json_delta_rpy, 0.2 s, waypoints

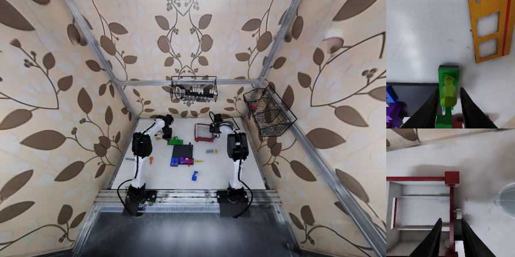R 518 -223 70, 49 14 -86, -1 -99 -17, 34. L 434 167 67, 0 0 -100, 100 1 0, 37. Camera -140 -64 896, 64 2 -77, 1 -100 -2

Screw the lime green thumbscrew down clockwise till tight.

{"right": {"position": {"x": 0.1, "y": 0.0, "z": 0.2}}, "left": {"position": {"x": 0.1, "y": 0.3, "z": 0.1}, "rotation": {"roll": 0.0, "pitch": 0.0, "yaw": -0.1}}}
